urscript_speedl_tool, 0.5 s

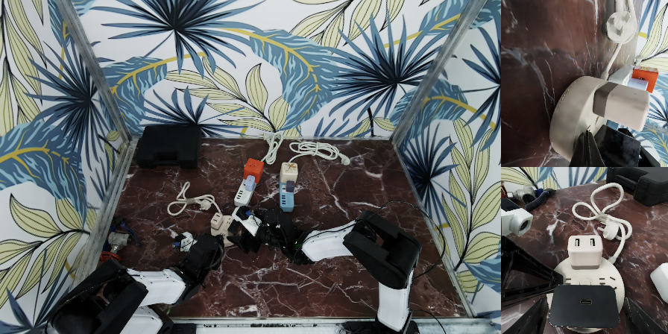R -27 827 401, -82 44 38, 43 2 90, 70. L -81 851 381, 25 55 80, 16 -84 52, 0. Camera 890, 2 78 62, 100 -2 0

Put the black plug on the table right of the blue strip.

speedl(in_tool([-0.001, 0.000, 0.000, 0.00, 0.00, 0.00]), a=5) # right
rq_move(224) # right
speedl(in_tool([0.007, -0.041, -0.002, 0.14, 0.02, 0.04]), a=5) # left
rq_move(255) # left
